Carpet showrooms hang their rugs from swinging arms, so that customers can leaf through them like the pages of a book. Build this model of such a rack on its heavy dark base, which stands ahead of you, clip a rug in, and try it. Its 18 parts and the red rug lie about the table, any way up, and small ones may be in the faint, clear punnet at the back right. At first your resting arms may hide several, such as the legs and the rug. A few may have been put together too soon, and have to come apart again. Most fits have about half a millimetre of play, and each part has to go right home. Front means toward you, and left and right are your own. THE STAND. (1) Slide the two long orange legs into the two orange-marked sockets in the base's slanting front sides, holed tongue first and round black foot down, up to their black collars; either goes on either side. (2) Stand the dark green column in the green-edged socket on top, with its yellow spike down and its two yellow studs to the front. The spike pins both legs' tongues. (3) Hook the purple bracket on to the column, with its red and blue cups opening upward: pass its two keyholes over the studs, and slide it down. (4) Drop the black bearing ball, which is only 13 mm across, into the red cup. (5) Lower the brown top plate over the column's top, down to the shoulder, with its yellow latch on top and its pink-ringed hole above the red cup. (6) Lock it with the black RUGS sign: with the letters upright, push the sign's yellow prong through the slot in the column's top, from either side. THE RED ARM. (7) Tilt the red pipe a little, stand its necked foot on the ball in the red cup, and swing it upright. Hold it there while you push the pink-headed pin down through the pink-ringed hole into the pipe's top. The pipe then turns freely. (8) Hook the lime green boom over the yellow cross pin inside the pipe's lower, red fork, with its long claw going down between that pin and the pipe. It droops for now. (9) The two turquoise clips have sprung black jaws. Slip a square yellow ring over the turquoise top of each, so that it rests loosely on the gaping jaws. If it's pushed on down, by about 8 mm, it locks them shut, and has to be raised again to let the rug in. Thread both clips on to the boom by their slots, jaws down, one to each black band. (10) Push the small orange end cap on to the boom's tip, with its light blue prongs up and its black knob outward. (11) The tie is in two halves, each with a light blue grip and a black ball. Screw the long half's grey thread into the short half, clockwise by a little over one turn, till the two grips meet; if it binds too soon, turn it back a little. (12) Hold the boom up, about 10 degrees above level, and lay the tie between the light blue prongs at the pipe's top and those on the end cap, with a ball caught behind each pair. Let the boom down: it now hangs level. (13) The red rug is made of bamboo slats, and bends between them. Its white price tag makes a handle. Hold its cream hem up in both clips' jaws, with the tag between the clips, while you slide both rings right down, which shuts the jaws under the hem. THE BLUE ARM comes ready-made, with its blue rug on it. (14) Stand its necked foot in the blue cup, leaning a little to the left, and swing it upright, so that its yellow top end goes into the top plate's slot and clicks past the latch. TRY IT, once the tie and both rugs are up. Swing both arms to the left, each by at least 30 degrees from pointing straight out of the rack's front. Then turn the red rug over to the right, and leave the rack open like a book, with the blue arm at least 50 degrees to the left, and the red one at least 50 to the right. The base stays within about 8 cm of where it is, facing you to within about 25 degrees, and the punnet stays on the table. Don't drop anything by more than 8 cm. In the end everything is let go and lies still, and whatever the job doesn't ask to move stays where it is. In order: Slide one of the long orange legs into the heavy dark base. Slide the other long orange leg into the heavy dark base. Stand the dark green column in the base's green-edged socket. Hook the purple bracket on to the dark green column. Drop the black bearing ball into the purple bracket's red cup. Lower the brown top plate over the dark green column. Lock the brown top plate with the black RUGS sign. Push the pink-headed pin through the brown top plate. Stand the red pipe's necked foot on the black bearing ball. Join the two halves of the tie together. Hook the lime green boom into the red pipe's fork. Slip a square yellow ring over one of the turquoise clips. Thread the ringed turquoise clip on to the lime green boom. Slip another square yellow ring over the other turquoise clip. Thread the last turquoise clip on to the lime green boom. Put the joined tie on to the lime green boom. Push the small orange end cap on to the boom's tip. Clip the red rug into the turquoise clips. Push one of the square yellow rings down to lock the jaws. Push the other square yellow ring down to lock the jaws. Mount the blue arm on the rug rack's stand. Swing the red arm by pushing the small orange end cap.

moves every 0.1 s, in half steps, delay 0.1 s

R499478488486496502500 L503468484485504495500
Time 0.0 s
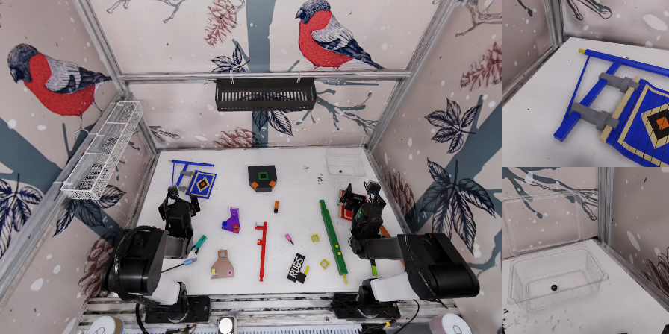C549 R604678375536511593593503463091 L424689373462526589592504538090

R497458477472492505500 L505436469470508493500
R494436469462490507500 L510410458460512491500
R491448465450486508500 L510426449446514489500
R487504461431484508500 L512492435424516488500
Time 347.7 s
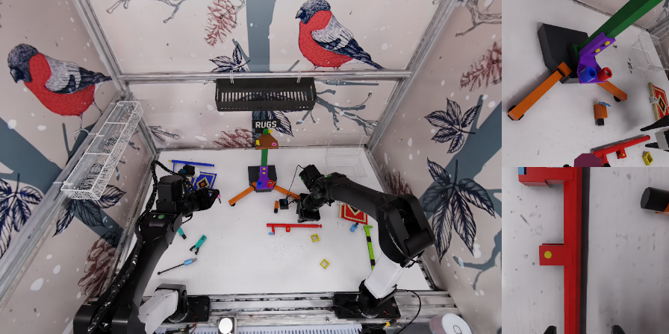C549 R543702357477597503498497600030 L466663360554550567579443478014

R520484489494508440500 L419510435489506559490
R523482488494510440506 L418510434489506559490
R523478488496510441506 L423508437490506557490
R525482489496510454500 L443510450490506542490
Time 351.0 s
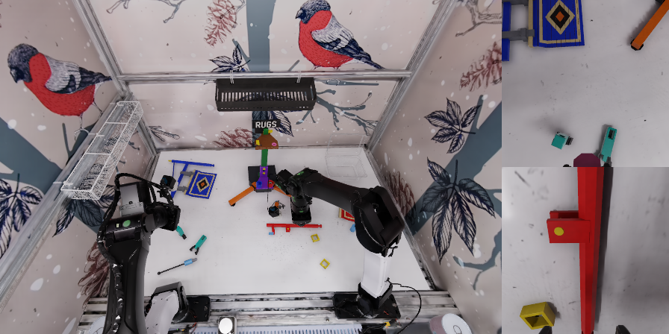C549 R545705354519598499501501600035 L437661342514577562597500477014

R503544512
R505536513
R509534509
R510530507
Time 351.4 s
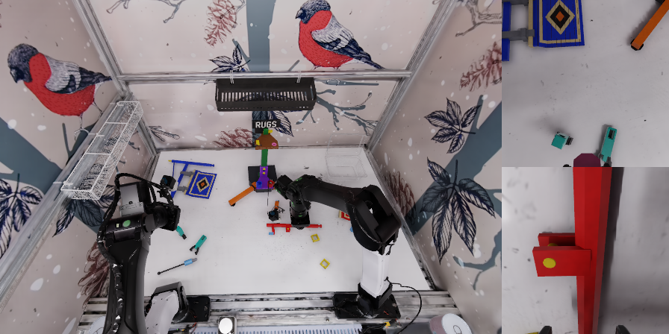C549 R545712354518598500500500600035 L437661342514577562597500477014

R509522504
R509518504
R510520502
R513522501
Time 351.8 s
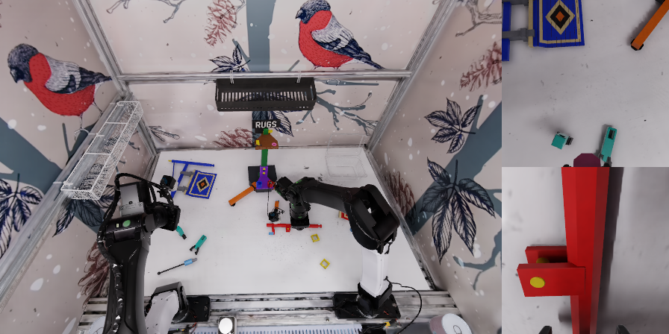C549 R545715355517599501500499600035 L437661342514577562597500477014

R513520499
R513514499
R511510500
R511508500
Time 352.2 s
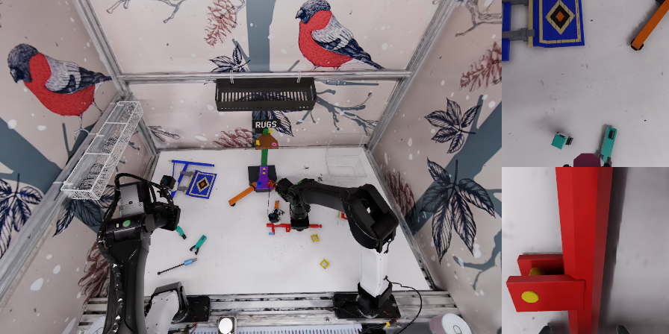C549 R546717355517599501500499600035 L437661342514577562597500477014

R510506498
R510504498
R510502498496500498465
R510500498496500498465
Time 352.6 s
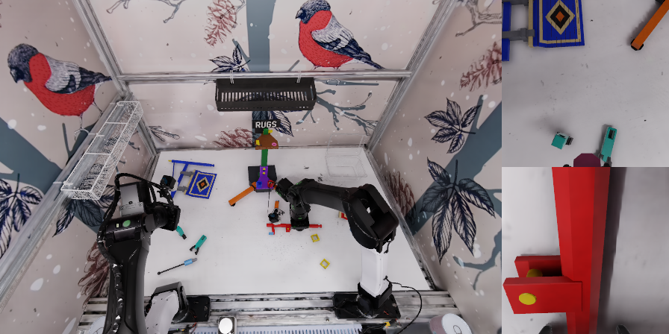C549 R546717355517599501500499600025 L437661342514577562597500477014

R508500497496500498486
R508500497496500498488
R508500497497500497488
R508500497497500497488
R508500497
R508500497
R506500496
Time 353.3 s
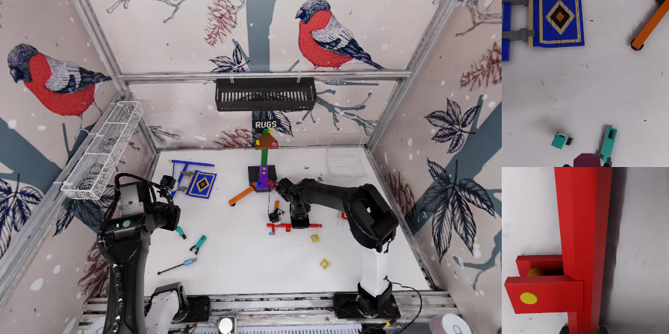C549 R546717355517599500500499600014 L437661342514577562597501477014

R505500498
R503500497
R503500497
R503500497
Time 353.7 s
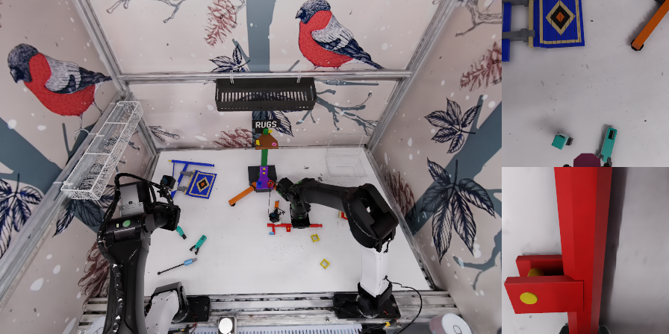C549 R546717355517599500500500600014 L437661342514577562597501477014

R503500497
R503500497
R503500497
R503500497
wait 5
R502470501502500501490 L527504514500500485490
R502440501501500503490 L552508530501500470490
R490420513504500520490 L573514542500500456490
R467404534512500541490 L582522546497498448490
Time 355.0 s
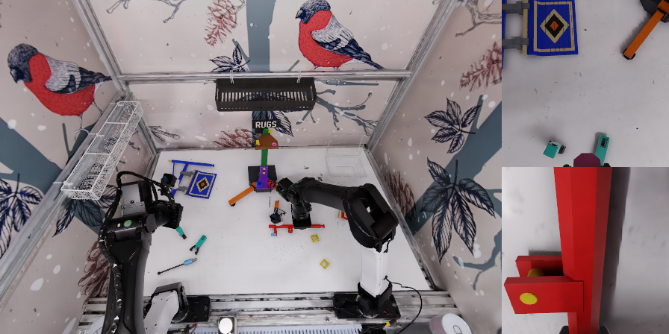C549 R548715354521598496500504600014 L441659344520574565597495476014

R449402550520500557490 L583528549494496445490
R436406555521498566490 L584524551495494443490
R426416552521496571490 L584520551496494441490
R419418558521496575490 L584514551498494442490
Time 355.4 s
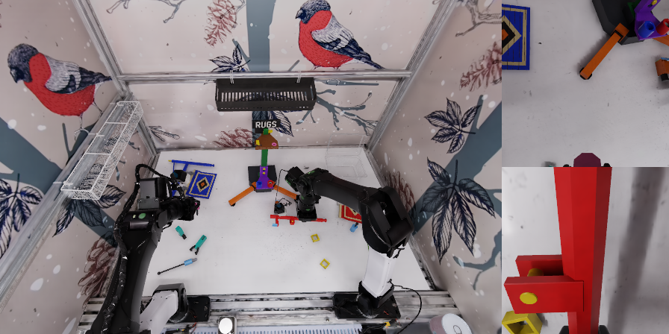C549 R548705357506600499503501600014 L453663351538568562593471476014

R415414563525496577490 L586510552500494441490
R414408564527494580490 L585510554500494441490
R412400568531494582490 L585508554500494441490
R412394568534494581490 L585504556500494441490
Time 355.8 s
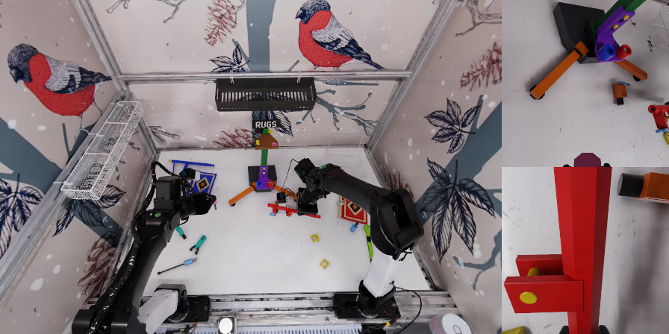C549 R543699362480598502505499600014 L466667358554557562582447478014

R414392564532494580490 L585500556502496442490
R415392563532492580490 L584498553502496442490
R418390560532492580490 L584496553504496443490
R421386559532492580490 L582492552505494441490
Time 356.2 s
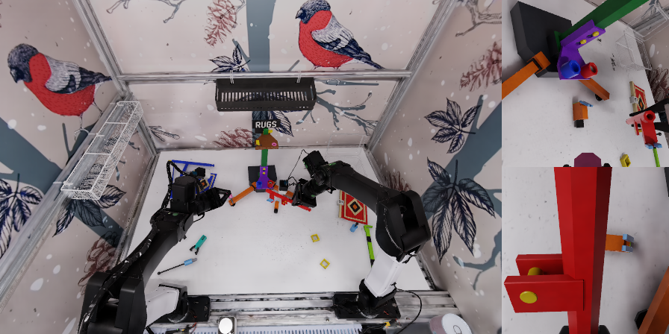C549 R537692369455589509508495600014 L478670366566542562565426481014

R424380556532492580490 L581490550507494442490
R426374557534494581490 L578486551507494440490
R428370553534494581490 L567482546509492445490
R431366552536492582490 L557478539510492449490
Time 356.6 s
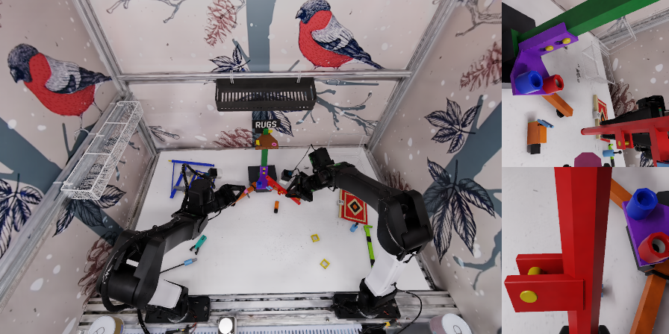C549 R531686375433573514512492599014 L491674373575525562544412483014

R432358553536492582490 L533472524509492465490
R435356552537490583490 L514472513508492477490
R440360545537490578490 L502474505507494485490
R444368541536488576490 L501488503503494493490
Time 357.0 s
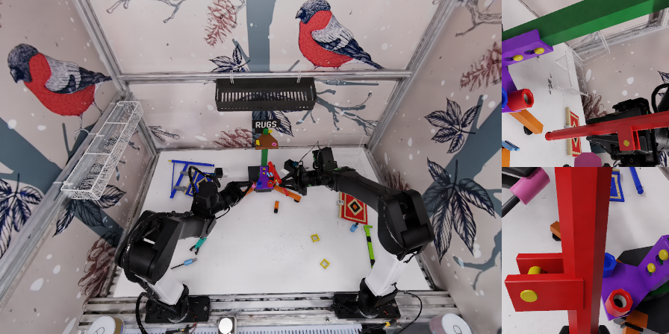C549 R524677382416549522519489598014 L497672377577512563530406481014

R459388528531488558490 L502498501502496496490
R465404524531488549490 L502504501
R469412519529488544490 L503506499
R477434518526488536490 L501510498
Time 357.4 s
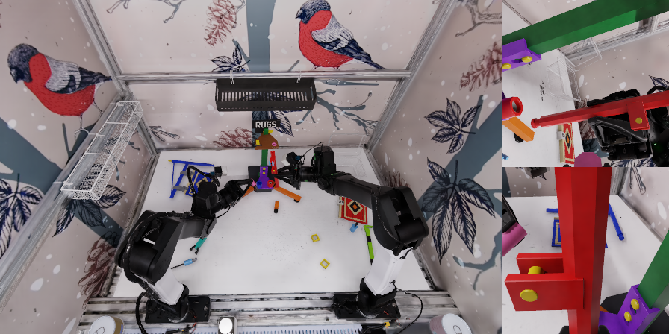C549 R519670388408529525523489597014 L497669377576508565528406479014

R482450510523488528490 L501514498
R488456503521488521490 L499514497
R490450498523488517490 L501512498
R492452499521488516490 L501506498
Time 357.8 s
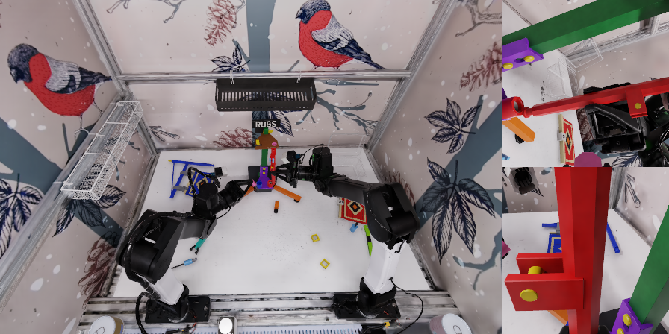C549 R518671391406522525524491597014 L497670377575508565528406480014

R493458501520490513490
R494462504520490513490
R495468506518492513490
R494470508519494511490
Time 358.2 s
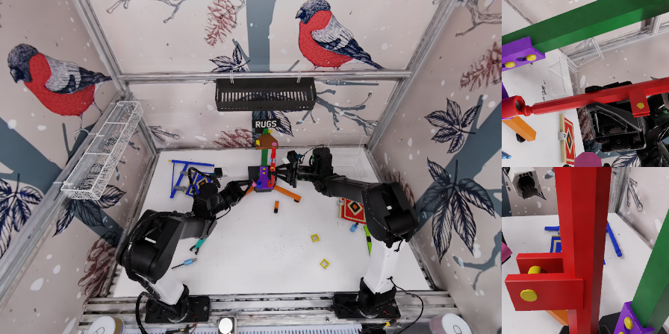C549 R517671391405520523522491597014 L497671377575509565528406480014

R493470506517494510490
R493470506518496508490
R493468506518496508490
R493470506518496508490
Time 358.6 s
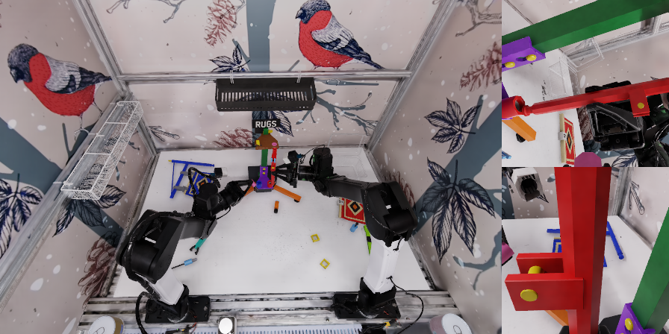C549 R518671391404518522521492597014 L497671377575509565528406480014

R493470506518496508490
R493470506517496506490
R496470505517498506490
R498470504515498505490
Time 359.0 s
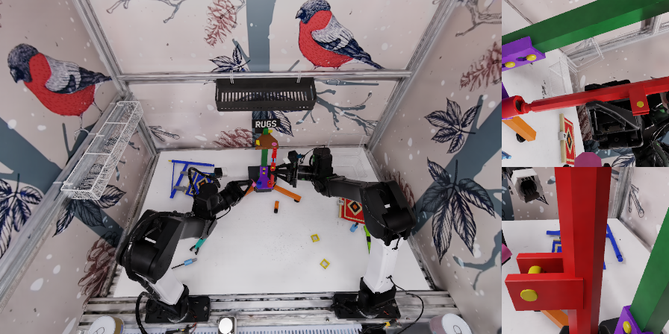C549 R517671392404517522521490597014 L497671377575509565528406480014

R499472502514498504490
R497476501510498502490
R498480499507498503490
R499486497
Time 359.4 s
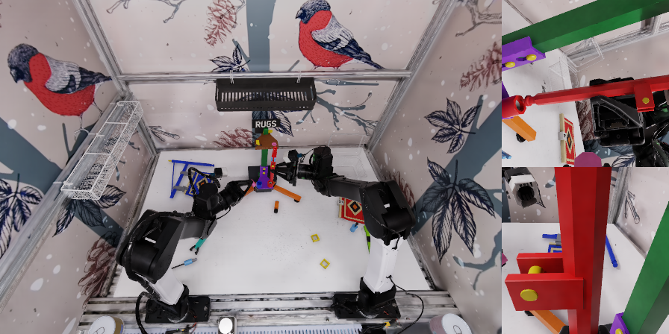C549 R517669393404515523521487597014 L497671377575509565528406480014

R500490496
R500494496
R500496496
R500498496
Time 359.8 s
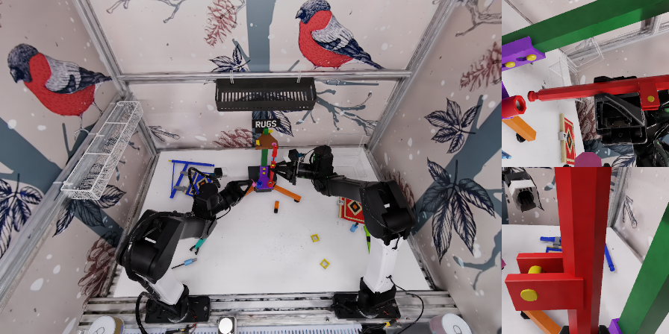C549 R517668393404514523521484596014 L497671377575509565528406480014

R500498496
R500498496
R502498496
hold
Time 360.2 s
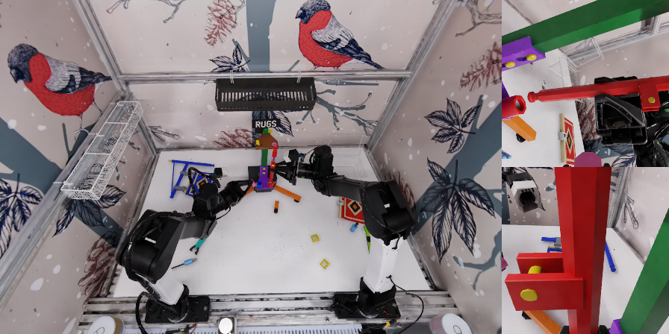C549 R517668393404513523521485597014 L497671377575509565528406481014

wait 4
R499500493
R498502490503500499490
R499506488
R499508488504502500490
R497510492
